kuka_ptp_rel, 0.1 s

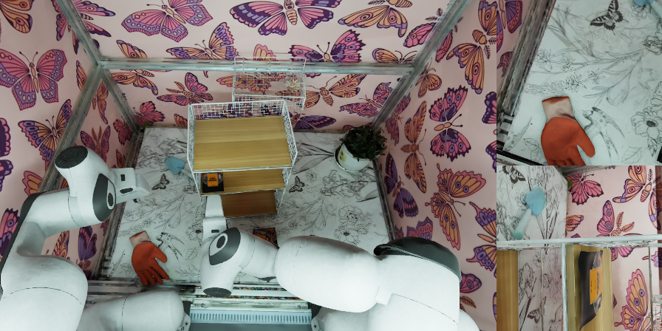R joints 12 -2 53 -142 -99 128 94, 320 120 280, 92 11 -37, 37 3 93, 77. L joints 12 -39 7 -158 5 119 41, 312 411 318, 0 0 -100, 33 -94 0, 78. Camera 0 20 1133, 49 0 -87, 2 -100 1

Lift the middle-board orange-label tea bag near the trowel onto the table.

R: PTP_REL {A1 0.05, A2 0.04, A3 -0.06, A4 0.02, A5 -0.05, A6 -0.05, A7 -0.01}
R: GRIP(78.0)
